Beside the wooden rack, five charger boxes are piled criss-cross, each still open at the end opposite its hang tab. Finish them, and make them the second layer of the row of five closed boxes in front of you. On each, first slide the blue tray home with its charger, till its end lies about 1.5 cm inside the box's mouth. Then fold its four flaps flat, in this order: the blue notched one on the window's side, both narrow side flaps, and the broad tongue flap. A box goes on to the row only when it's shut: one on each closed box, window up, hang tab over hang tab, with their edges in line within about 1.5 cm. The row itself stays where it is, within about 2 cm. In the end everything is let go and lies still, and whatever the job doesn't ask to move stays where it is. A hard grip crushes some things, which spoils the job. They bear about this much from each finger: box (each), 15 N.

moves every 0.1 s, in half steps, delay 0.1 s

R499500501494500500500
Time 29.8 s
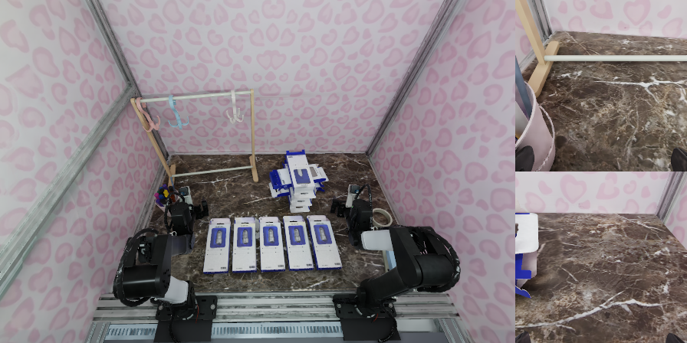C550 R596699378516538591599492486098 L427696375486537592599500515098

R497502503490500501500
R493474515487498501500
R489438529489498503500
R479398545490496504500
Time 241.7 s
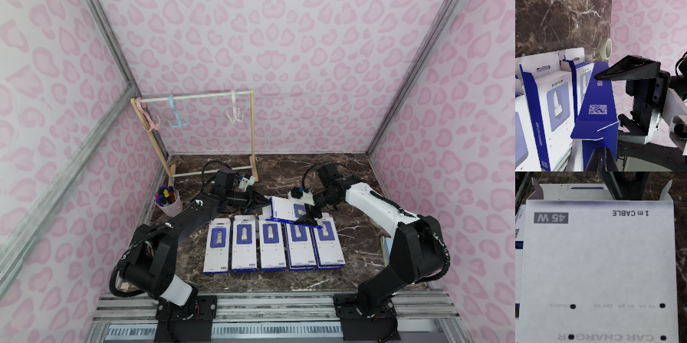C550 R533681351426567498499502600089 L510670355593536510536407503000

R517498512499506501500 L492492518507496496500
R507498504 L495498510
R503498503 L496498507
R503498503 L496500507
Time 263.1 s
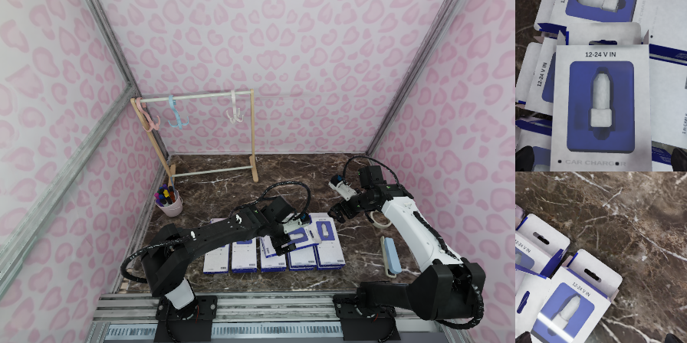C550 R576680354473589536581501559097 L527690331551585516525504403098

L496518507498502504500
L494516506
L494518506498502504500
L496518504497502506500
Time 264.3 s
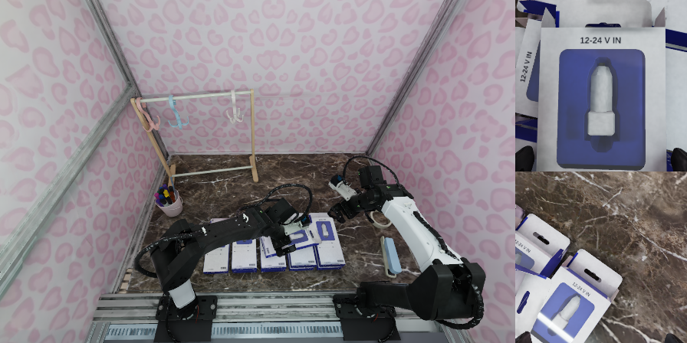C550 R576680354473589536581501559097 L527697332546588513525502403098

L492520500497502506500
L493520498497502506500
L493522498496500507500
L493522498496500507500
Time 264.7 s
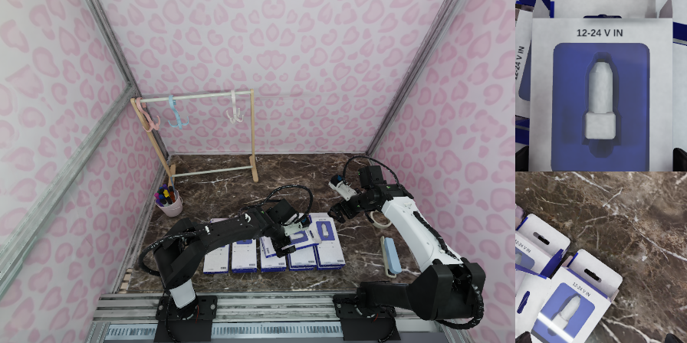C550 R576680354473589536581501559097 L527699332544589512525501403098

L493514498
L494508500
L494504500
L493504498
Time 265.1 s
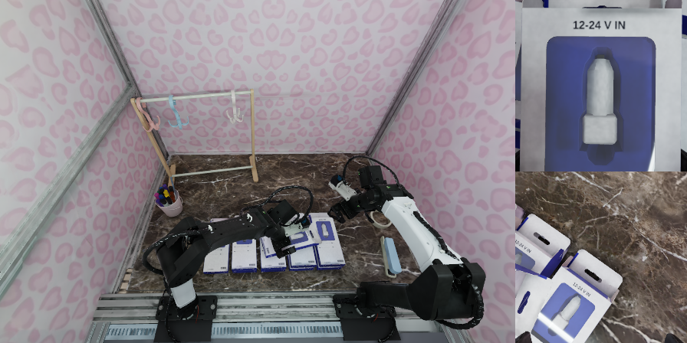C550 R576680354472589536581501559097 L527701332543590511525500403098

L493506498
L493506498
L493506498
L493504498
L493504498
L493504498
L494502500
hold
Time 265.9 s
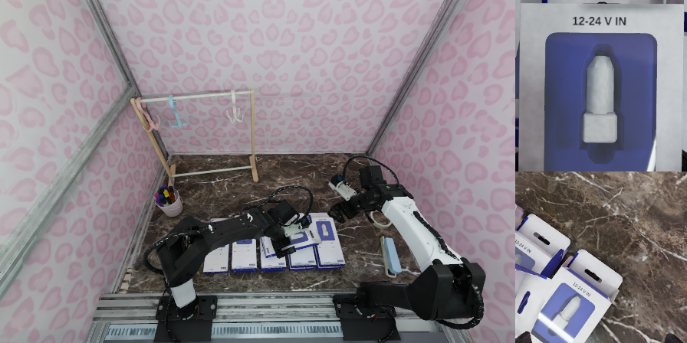C550 R576680354472589536581501559097 L527701332542590511525500403098

hold
hold
hold
L500500500500502500495
L500500500500502500495
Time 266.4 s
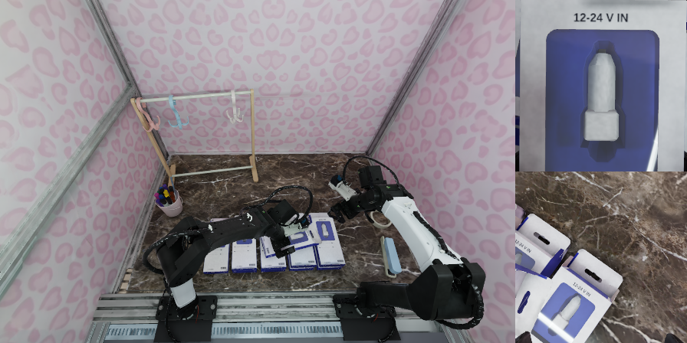C550 R576680354472589536581501559097 L526702332541590510525500403098

L501500499500500500494
L501500499499500499494
L501500499499500499495
hold
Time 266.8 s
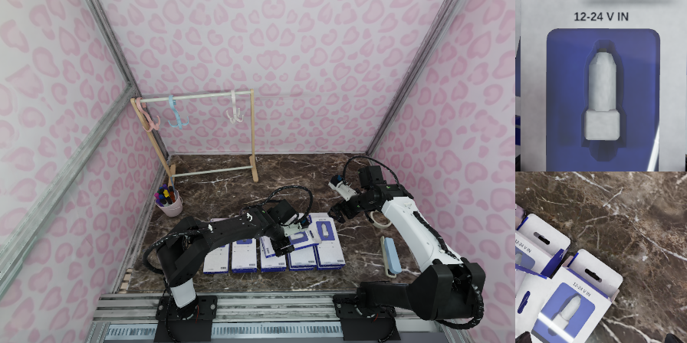C550 R576680354472589536581501559097 L526702332541590510524500403090

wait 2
L501496499500500497500
L501490499
L493480501502492496500
L483468505503486494500
L450458511502468496500
L420452518501450499500
L383456519500430503500
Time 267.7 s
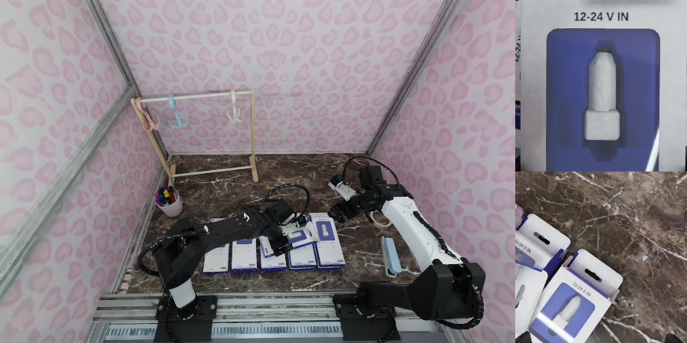C550 R576680354472589536581501559097 L523699332541590513531499405090

L362466520497418506500
L344480513496410507500
L340488508496404507500
L339494498498404507500
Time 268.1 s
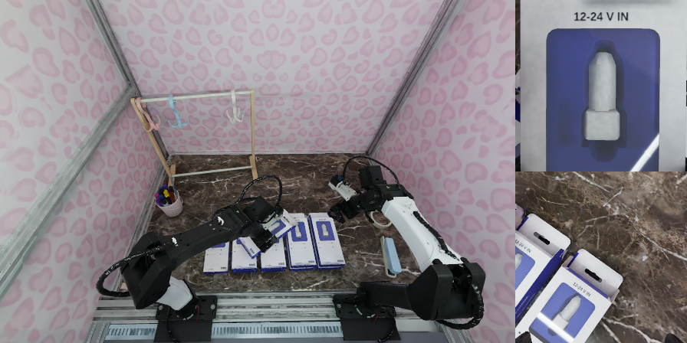C550 R576680354472589536581501559097 L503694335533591525564498423090

L342496493500402506500
L343504486504402504500
L345512482506402503500
L361524478508412503500
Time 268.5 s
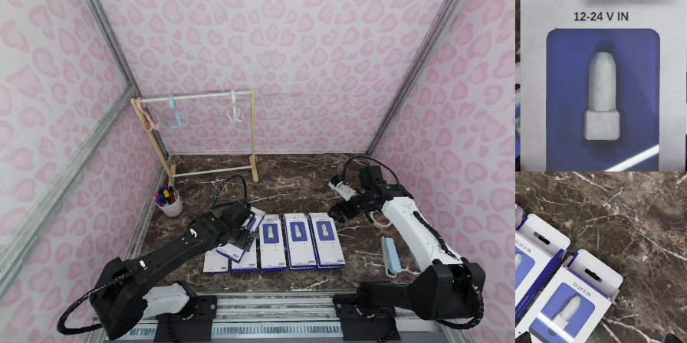C550 R576680354472589536581501559097 L480694333517592536592499460090

L376528477508422503500
L410526483508442503500
L435520490507458504500
L463508496507476504500
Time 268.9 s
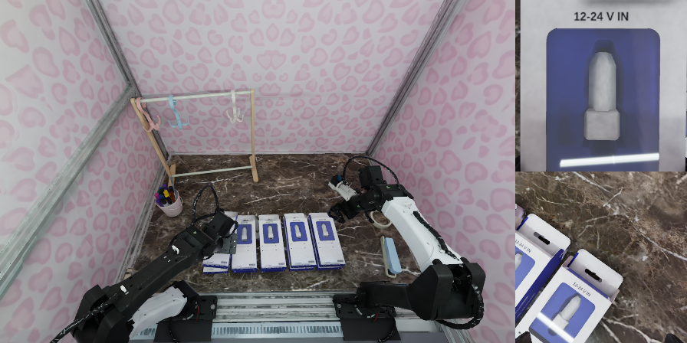C550 R576680354472589536581501559097 L464698330504591541600499492090

L476502501507486504500
L483498502507490504500
L483496502507492504500
L484498501506492506500
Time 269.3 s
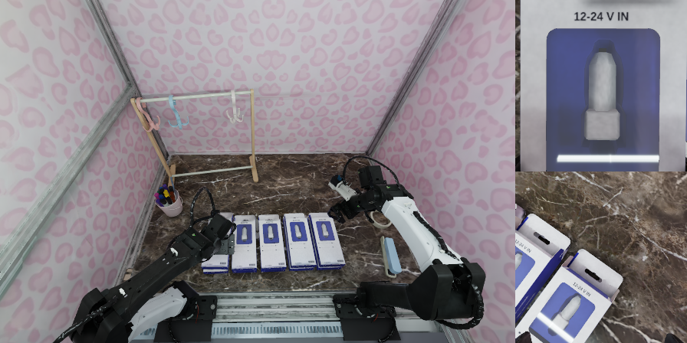C550 R576680354472589536581501559097 L461700329501591541600499499090

L486498502506494506500
L487498501504494504500
L492498500
L496500498
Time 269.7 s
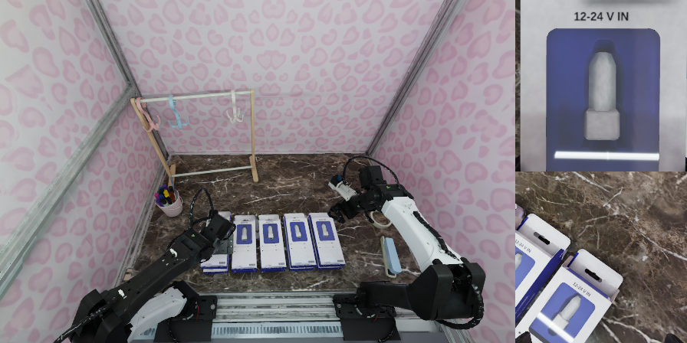C550 R576680354472589536581501559097 L459699329498590543600501502090

hold
hold
hold
hold
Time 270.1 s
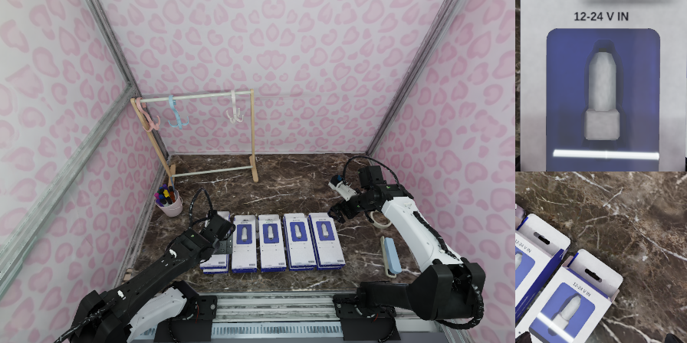C550 R576680354472589536581501559097 L459699329497590544600502504090

hold
L501504501
L503508503499502499500
L504520504497502497500
L506528506
L505532509
L510530510500502494500
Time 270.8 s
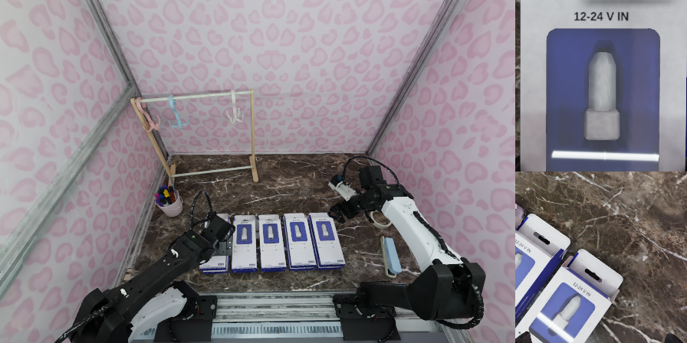C550 R576680354472589536581501559097 L458703328495591542600503504090

L512528510502502493500
L512526510502504493500
L511518509500504494500
L511510509502504496500
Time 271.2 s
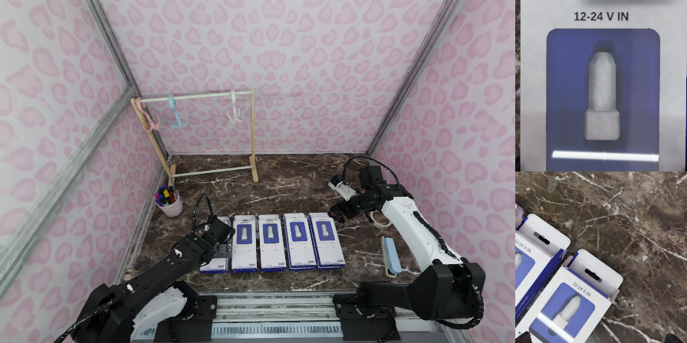C550 R576680354472589536581501559097 L457708328495591541600503505090

L513504507502504496500
L511504506
L510504505
L510502505
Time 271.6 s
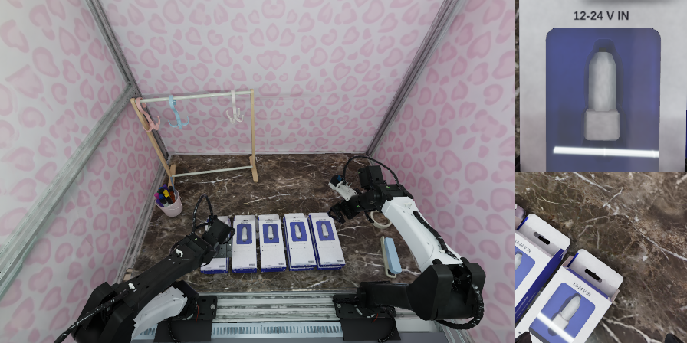C550 R576680354472589536581501559097 L457709329496591541600503505090

L510502505
L510502505
L508502503
L507502502
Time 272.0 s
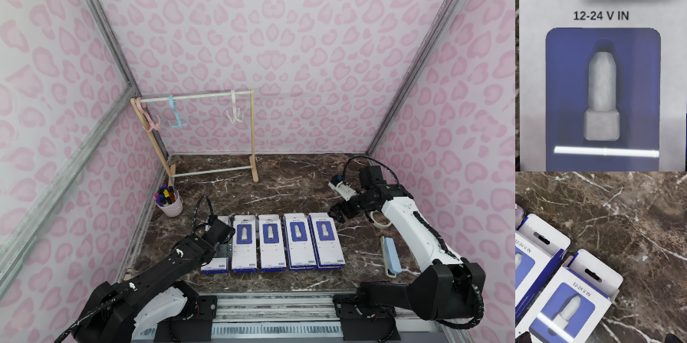C550 R576680354472589536581501559097 L458709329496591542600502505090

L506502500
hold
hold
hold
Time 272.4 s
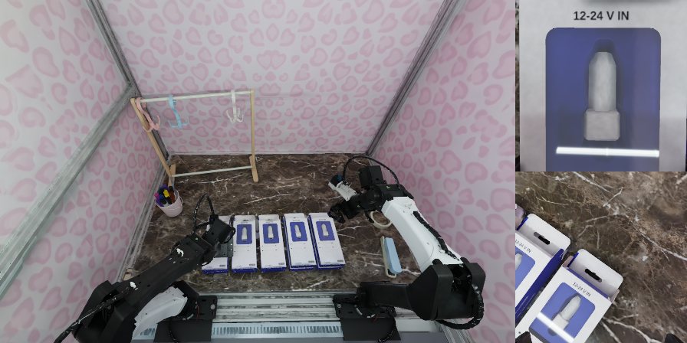C550 R576680354472589536581501559097 L459709329498591542600501503090

hold
L499500499500500500509
L499500499500500500509
L499500499500500500506
hold
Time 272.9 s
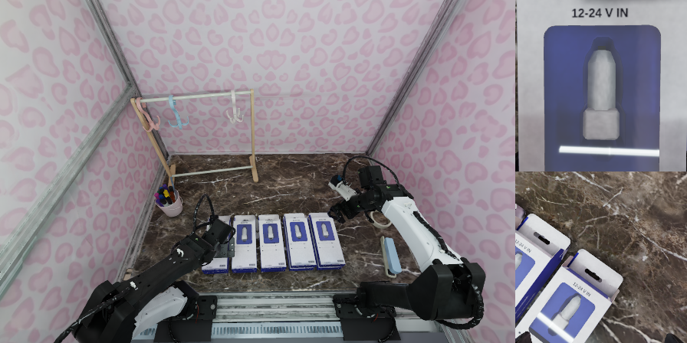C550 R576680354472589536581501559097 L459709329498591541600501503098

L500494503
L498490504504500499500
L498480507509500495500
L500470511514500492500
L498458513520498489500
L497452511522498488500
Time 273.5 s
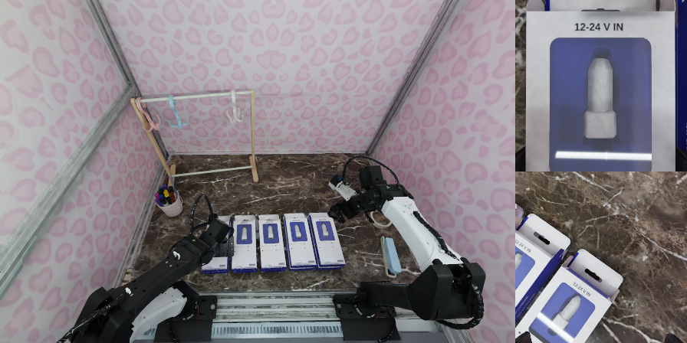C550 R576680354472589536581501559097 L459706330501589546600498503098

L494446506520498489500
L493444498514498492500
L490438487499498501500
L489426483486498508500
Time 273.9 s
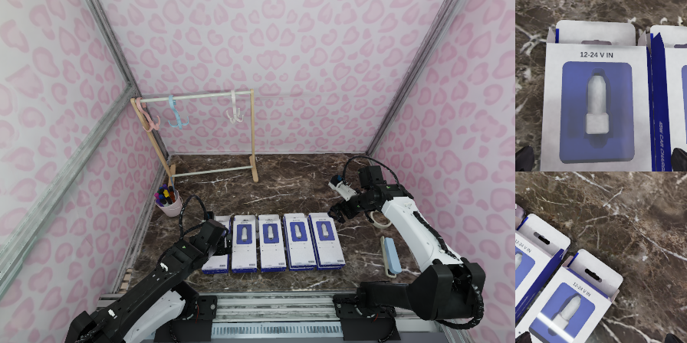C550 R576680354472589536581501559097 L459698331507583555600490502098

L492416483476498515500
L489426477467498520500
L489450477470500520500
L491466479476498515500
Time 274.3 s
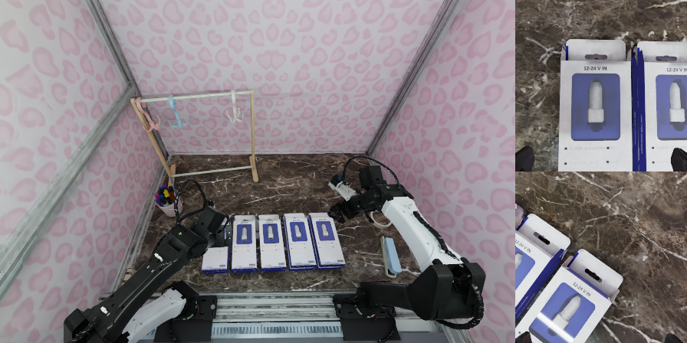C550 R576680354472589536581501559097 L460685332502587549600496503098

L489484480484498509500
L492486486493498504500
L496490490
L497490494
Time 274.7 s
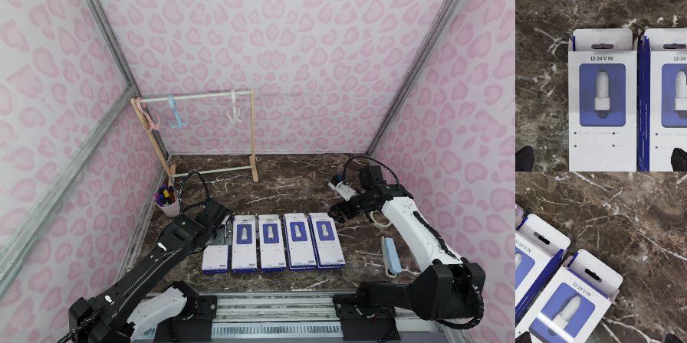C550 R576680354472589536581501559097 L459683330498591541600501502098

L499490496
L500490497
L500490497
L499490499
